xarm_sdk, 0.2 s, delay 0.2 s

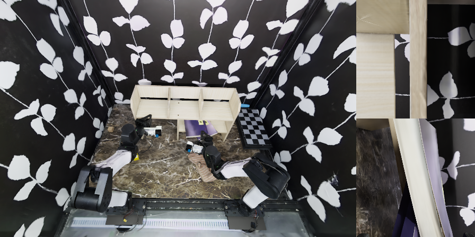R 354 -96 134, 96 20 -18, 22 -16 96, 81. L 414 208 244, 92 -40 -4, -4 1 -100, 12. Camera -113 52 893, 63 -1 -78, 1 -100 2
right.set_servo_cartesian([354.1, -96.2, 133.6, 100.8, -11.1, 99.5])
right.set_gripper_position(741)
left.set_servo_cartesian([414.1, 208.1, 243.8, -92.0, -0.5, -113.5])
left.set_gripper_position(106)

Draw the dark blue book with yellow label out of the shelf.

right.set_servo_cartesian([358.3, -66.5, 146.9, 94.9, -4.0, 98.4])
right.set_gripper_position(640)
left.set_gripper_position(0)
